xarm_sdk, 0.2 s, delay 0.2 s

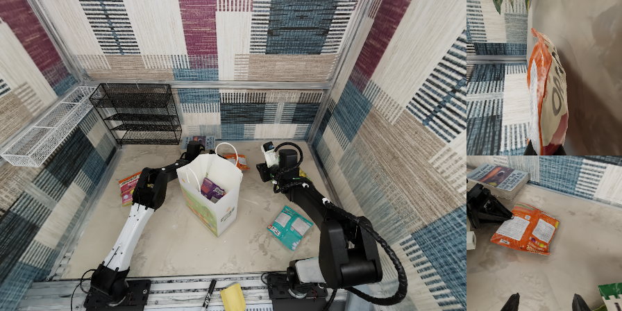R 410 -223 181, 79 32 -52, 38 -93 0, 41. L 560 -61 42, 18 -95 -24, -11 22 -97, 11. Camera -109 -69 807, 68 -3 -73, -4 -100 1
right.set_servo_cartesian([409.9, -223.2, 180.8, -179.8, -58.9, 22.0])
right.set_gripper_position(382)
left.set_servo_cartesian([560.2, -60.6, 42.1, -103.9, -4.0, -168.6])
left.set_gripper_position(101)

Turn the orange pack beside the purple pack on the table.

right.set_servo_cartesian([409.9, -223.2, 180.9, -179.9, -59.0, 22.0])
right.set_gripper_position(385)
left.set_servo_cartesian([560.6, -60.6, 44.5, -103.8, -3.9, -168.5])
left.set_gripper_position(276)
